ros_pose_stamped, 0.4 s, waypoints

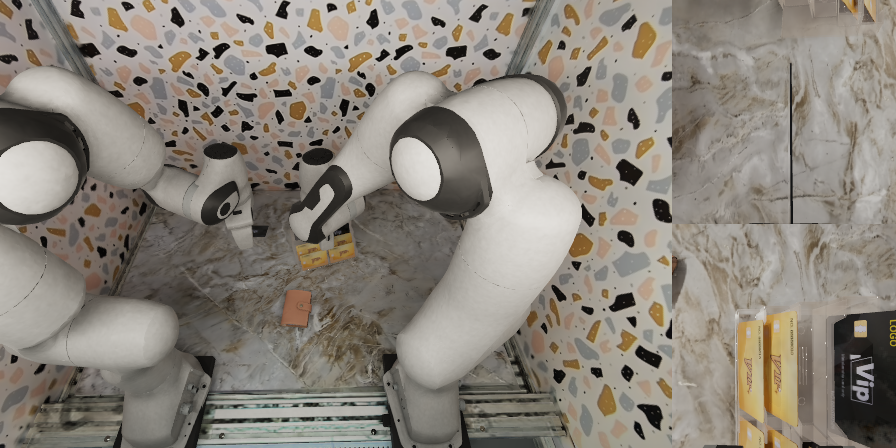R 377 -48 152, 7 2 -100, 96 27 8, 29. L 369 162 167, 5 3 -100, -96 -28 -6, 1. Camera -208 -72 868, 65 -3 -76, -2 -100 2
right_pose: {position: {x: 0.3774, y: -0.0476, z: 0.1518}, orientation: {x: 0.603, y: 0.797, z: 0.029, w: 0.025}}
right_gripper: {position: 0.0285}
left_pose: {position: {x: 0.3690, y: 0.1620, z: 0.1666}, orientation: {x: -0.800, y: 0.600, z: -0.013, w: 0.027}}
left_gripper: {position: 0.0009}

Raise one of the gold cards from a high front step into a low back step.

right_pose: {position: {x: 0.3742, y: -0.0365, z: 0.1043}, orientation: {x: 0.602, y: 0.798, z: 0.033, w: 0.023}}
right_gripper: {position: 0.0302}
left_pose: {position: {x: 0.3621, y: 0.1671, z: 0.1772}, orientation: {x: -0.799, y: 0.600, z: -0.026, w: 0.033}}
left_gripper: {position: 0.0000}
